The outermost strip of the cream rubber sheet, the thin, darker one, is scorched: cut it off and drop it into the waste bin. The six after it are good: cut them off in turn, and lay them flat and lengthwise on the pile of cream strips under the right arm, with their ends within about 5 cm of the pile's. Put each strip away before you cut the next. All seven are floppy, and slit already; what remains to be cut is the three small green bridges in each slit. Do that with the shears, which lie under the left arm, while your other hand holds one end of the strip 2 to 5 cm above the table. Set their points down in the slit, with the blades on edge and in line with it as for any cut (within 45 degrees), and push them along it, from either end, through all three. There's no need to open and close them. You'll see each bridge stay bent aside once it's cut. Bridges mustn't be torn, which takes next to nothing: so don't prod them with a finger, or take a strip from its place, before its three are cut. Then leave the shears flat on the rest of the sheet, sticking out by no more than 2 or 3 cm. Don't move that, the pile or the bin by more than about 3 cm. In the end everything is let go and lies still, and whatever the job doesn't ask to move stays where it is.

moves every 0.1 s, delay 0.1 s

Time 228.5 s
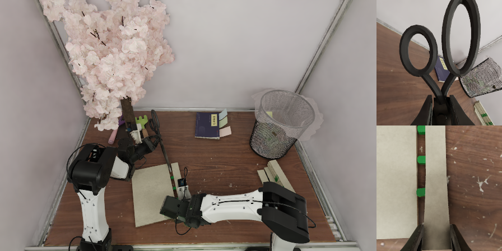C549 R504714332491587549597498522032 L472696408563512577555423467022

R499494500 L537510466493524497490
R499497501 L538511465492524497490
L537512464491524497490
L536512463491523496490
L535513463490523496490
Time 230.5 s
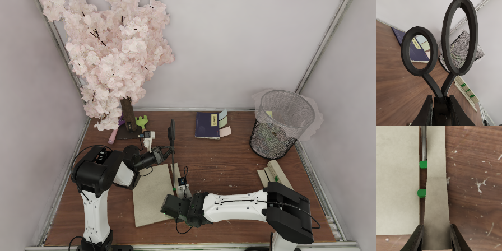C549 R504712332489587548597499523032 L489695390583504556540425447022

L519520454481514493490
L520521454480514493490
L519519456481513494490
L516515463484512494490
L513511468486510494490
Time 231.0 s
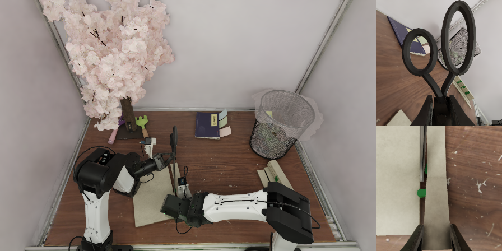C549 R504712332489587549597499523032 L492697383585505553536421451022

R502501499 L511509469488509494490
R502501499 L511507469488509494490
R502501498 L511505472490509494490
R503501498 L510503475492509494490
R503501498 L511502475492510495490
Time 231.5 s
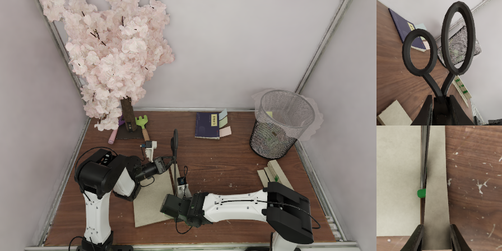C549 R503712332488586549597500523032 L492699380584507554536418455022

R503502499 L511502475493511495490
R503502499 L511501475493511495490
R503501499 L511502475493511495490
R502501499 L511501477493511495490
L509499480495510495490
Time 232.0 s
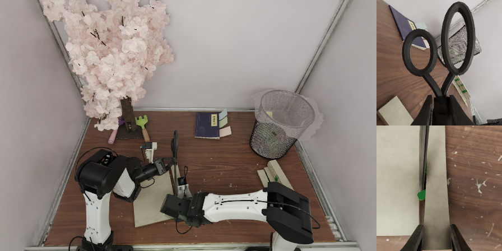C549 R504712332489587549597499523032 L493700378585508552534417457022

L507496486497508495490
L504494492499506496490
L501492498502503497490
L499491503504500497490
L499491504504499498490
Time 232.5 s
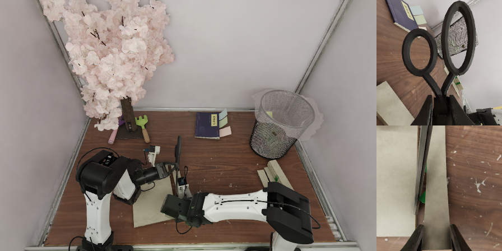C549 R504712332490587549597498523032 L495702373589509544529413460022

L498491505505499498490
L498489505506499498490
L499489505506499498490
L500489504506499498490
L499489504507499498490
L499488504507499498490
L500488504507498498490
L500488504507498498490
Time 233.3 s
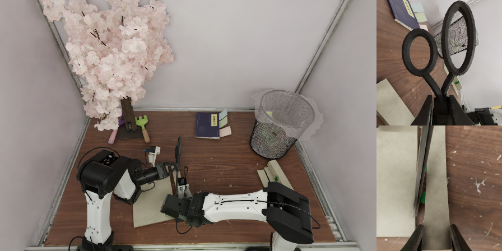C549 R504712332490587549597498523032 L495702373590510544528412462022

L502488504507497498490
L503488505506496498490
L502488505506496498490
L502486505507497498490
L503486503507498498490
L503486503507498498490
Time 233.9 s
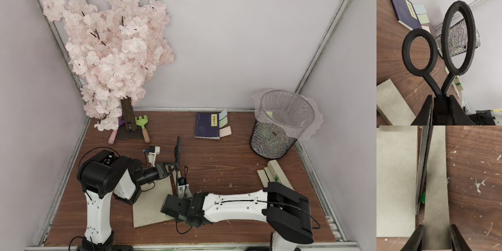C549 R504712332490587549597498523032 L495703374588510545529412463022

L503486503507498498490
L503485503507498498490
L503485502507499498490
L502485502507499497490
L501485502507499497490
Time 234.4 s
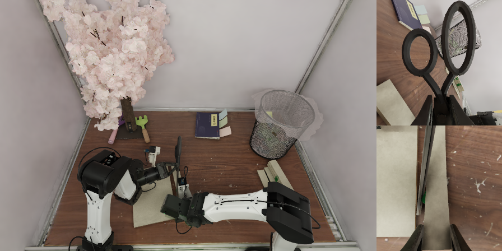C549 R504712332490587549597498523032 L496703374588511546530412464022

L500485502507500497490
L500485501507500497490
L500485501507500497490
L500485501507500497490
L500484501507501497490
L501483501507501497490
L501480500506503496490
R500500500 L502478500506505495490
R504492501 L502472498506509494490
R508484503 L503467496505513493490
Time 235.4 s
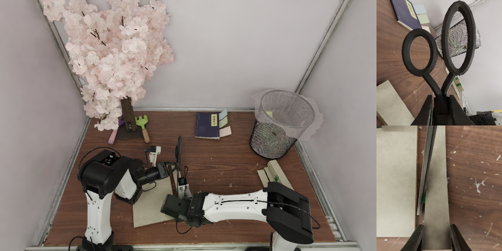C549 R504712332490587549597498523032 L497702374589510544528412462022

R514471505 L501467494505513495490
R520459507 L499470492504513497490
R524458507 L498480490501512499490
R527459505499499497490 L497492491497510503490
R531464504498499495490 L496503492493507506490
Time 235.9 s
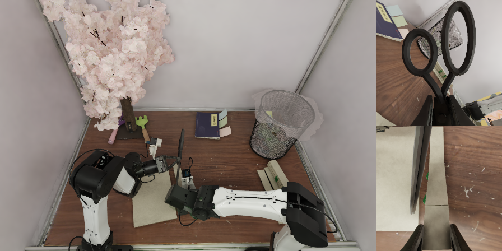C549 R507700335486585550597503522032 L498690373594500533517415450022

R533463503498499494490 L495509493491505508490
R528472501498499494490 L495513495490503508490
R527471501498498494490 L494517497489501509490
R529470501498498494490 L493519497489500510490
R532464503498498495490 L492519497489499511490
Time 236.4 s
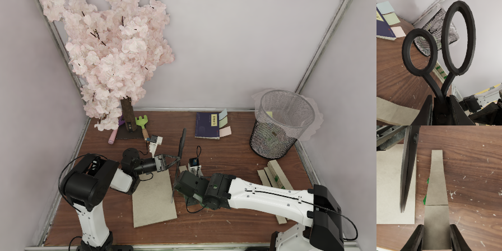C549 R514686338487586550597502522032 L497687371596504529519417448022

R527470501498499496490 L493517498490499510490
R527470500498498496490 L492519497489499511490
R527471499498498495490 L492520497489498512490
R530466501498498495490 L491520496488498512490
R526471500498499496490 L491518497489498510490
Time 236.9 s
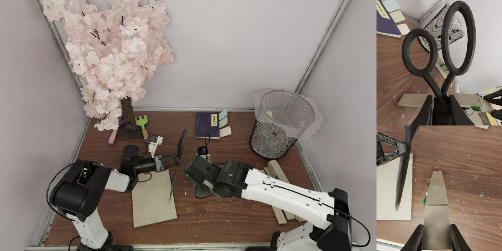C549 R521672341487586550598502522032 L496687370594512530527418449022

R530472500498498496490 L491519496489499511490
R535475501498498495490 L490520494489499513490
R538474503498498495490 L489519493489499514490
R543476504499498497490 L488518491489499515490
R546481503498497497490 L488519490489499516490
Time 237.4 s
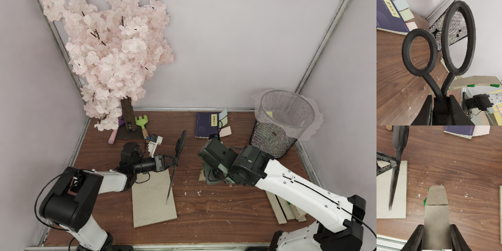C549 R531661345488586550598501521032 L495687371592523533537422450022

R548488503498497497490 L487521488488499516490
R548493503497496496490 L486522486487499517490
R545496503497495497490 L486523484487499518490
R545499502497494497490 L486522482487499518490
R531503498497494497490 L488520482487500514490
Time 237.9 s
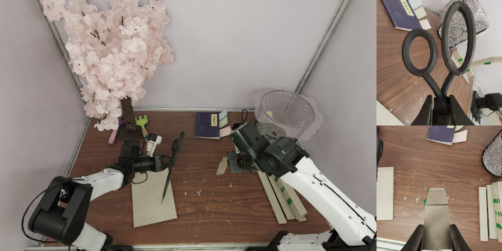C549 R550655351490585551598501517032 L491689371584539538553429454022

R530505498497493497490 L488520480487501515490
R532505500496493498490 L488521479487501516490
R540504503496494498490 L487520477487501518490
R530503500497495498490 L489517477488502514490
R525502498498492499490 L488517476488501515490
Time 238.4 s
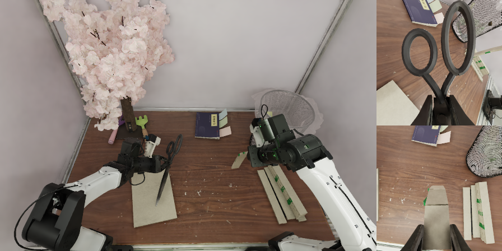C549 R567654355494586551599498515032 L487692370575553540567438458022

R526501500498492500490 L487519476487501516490
R536499503498493501490 L485520475487500518490
R526499501499494500490 L487517476488501514490
R521497502499492501490 L485518475488501515490
R521497504499491501490 L484520474487501516490
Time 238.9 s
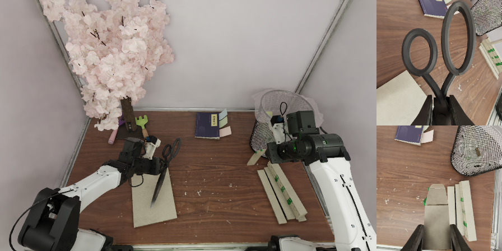C549 R579654357495586550599497516032 L483695368565564542576448461022

R531497508498493502490 L482521473487500519490
R524498505498493502490 L485518474487500515490
R520498505499492502490 L482518473487500516490
R521498505499491503490 L480519473487500517490
R528496507499492503490 L478520472487499519490
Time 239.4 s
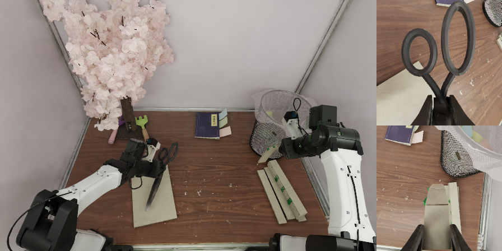C549 R594652361494587549598497518032 L479699366551575542586462465022

R522498505499494503490 L481518473487500516490
R519503505499493503490 L477521471487499518490
R520507505499492504490 L473523470487498521490
R517507505499493504490 L474522470487498521490
R517515499500495504490 L472527470487498523490
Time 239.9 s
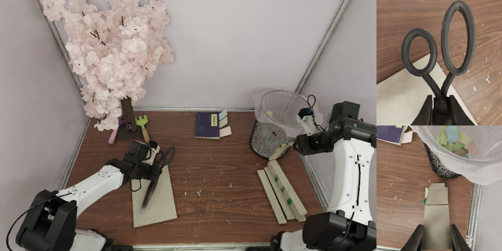C549 R609653364495588548598496518032 L475703364536583542592477468022

R510522491500494504490 L471531470487497525490
R506527479501494504490 L473535472488497525490
R503527470501495504490 L475539472488497525490
R498518472503495503490 L475541472487497522490
R497516471504494502490 L475541473487496520490
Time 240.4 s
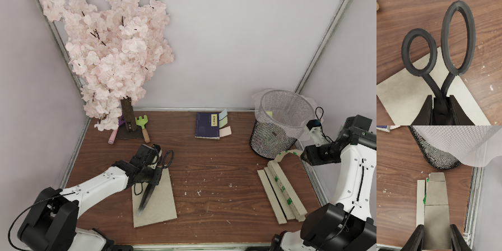C549 R615662356493589546598498518032 L473707363520587545595494468022

R498520470503494502490 L474539474487496518490
R498524470502495503490 L475537474487496516490
R496528472502495503490 L476535474487497515490
R495530474502494504490 L475534473487497514490
R494529476503495504490 L475533473487497514490
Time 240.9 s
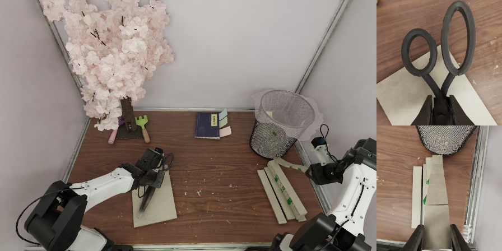C549 R618672344494589546598497519032 L473711363515587547595500469022

R494531479503495504490 L475533472487497513490
R493534481504494504490 L475532472486497513490
R492533484504494504490 L475530472486497513490
R492536486504495504490 L476529472486497513490
R492535489504495503490 L475528472486497513490
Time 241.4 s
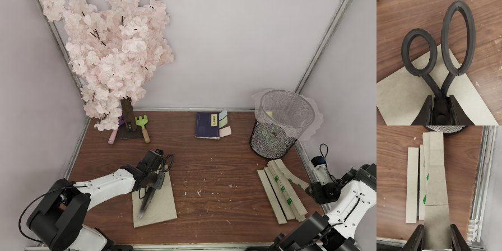C549 R620685336493589545598498519032 L473713364513587548595502470022

R491534490504495503490 L475528471485498513490
R491523494504496503490 L474528471485498513490
R490519496504496504490 L474528471485498513490
R490517497504497504490 L475526471485498513490
R489519497504497505490 L478520474487498511490
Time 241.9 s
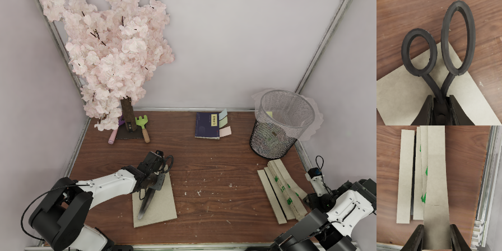C549 R621696332494589545598496521032 L471716362510589545596504471022

R488518497503498505490 L482514478489499509490
R488515498503498506490 L486510481491499507490
R487513498503498506490 L489508484492500505490
R487513498503498507490 L491506487493500504490
R486514497502498507490 L493504490495500503490
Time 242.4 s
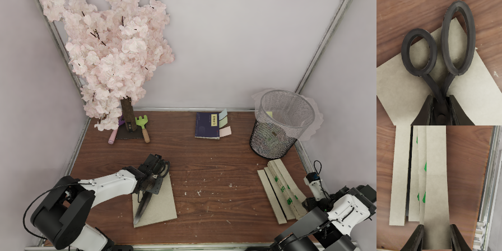C549 R622700331495588547597494522032 L468719358504592539596508472022

R486514497502498507490 L496503493496500502490
R486512497502498507490 L498501496
R485510498502499508490 L498501497
R485508498501499508490 L498501497
R484507498501499508490 L499501497
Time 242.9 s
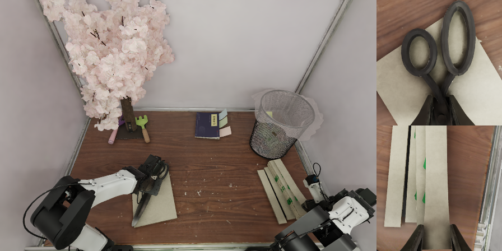C549 R623702331495588547597493522032 L467719357503593538595509472022

R484506498501499508490 L499501497
R484506498501499508490 L499501497
R486505499501499507490 L499501497
R488503499501499506490 L499501497
R491502499500499505490 L499501498
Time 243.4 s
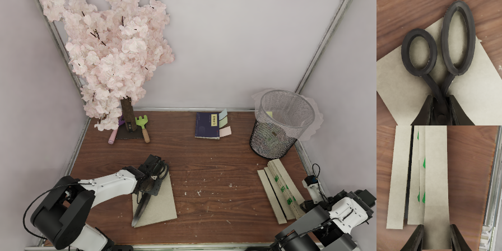C549 R621704331492587549597496523032 L467719357503593537595509472022

R494501498 L499501498
R496501498
hold
hold
hold
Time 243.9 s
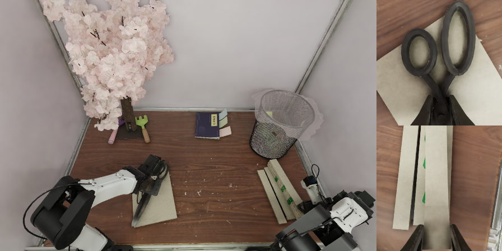C549 R619704331489587548597500523032 L467719357503593537596509472022

hold
hold
R501500500500500499514 L500500499500500500528
R501500500500500499512 L500500499500500500528
R501500500500500499511 L500500500500500500524
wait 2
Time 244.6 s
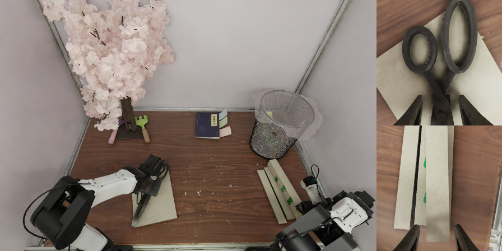C549 R619704330488587548597500524043 L467720356502593536595509472049

hold
hold
R502499500
hold
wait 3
R501495502 L499496498
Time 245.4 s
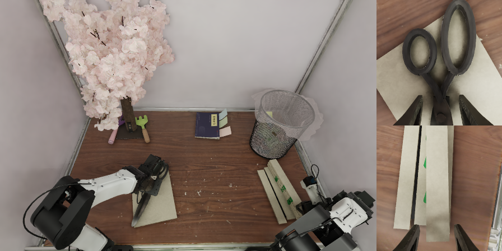C549 R619704330488587548597500524043 L467719357502593537596509472049

R501490503 L499491497
R500476507 L499477494
R500463510 L498465491
R499452513 L498450488
R496449513 L497442483
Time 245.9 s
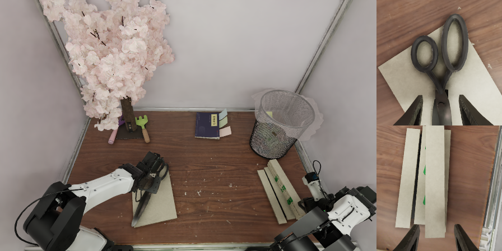C549 R620697333490586550597497525043 L467711357504592539596507472049

R494466506497503503500 L494462483496500503500
R493483501497503504500 L492485484494500504500
R494498496496503505500 L490506484493500506500
R496500497497502504500 L493509488493500505500
R498499499498502502500 L496507492495500504500
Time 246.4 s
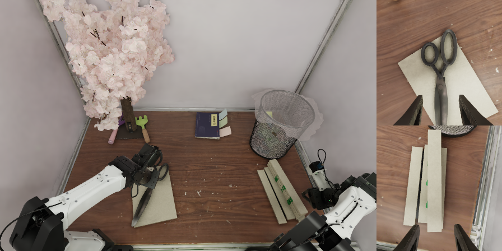C549 R619687335490586550597497524043 L467698354505592540596507472049

L497506494496500503500
L498505496497500502500
R501498501 L499503498
R501498501
R501499501
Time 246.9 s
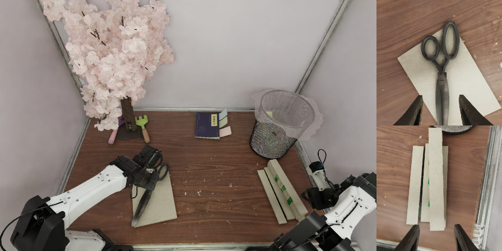C549 R618686335490587549597499522043 L466699352503593536595508472049

hold
L501499501
hold
hold
hold
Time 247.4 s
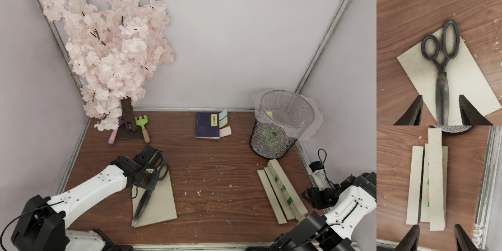C549 R618686335490587549597499522043 L466699352502593536595508471049

hold
hold
hold
hold
hold
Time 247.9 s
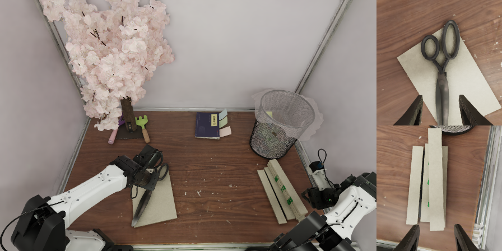C549 R618686335490587548597499522043 L466699352503593536595508471049

hold
hold
hold
hold
hold
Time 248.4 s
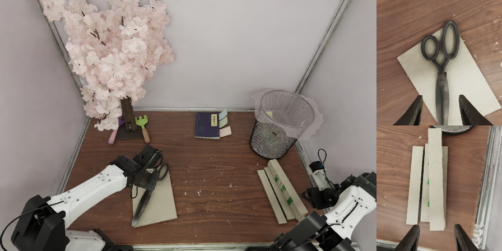C549 R618686335490587548597499522043 L466699352503593536595508471049

done
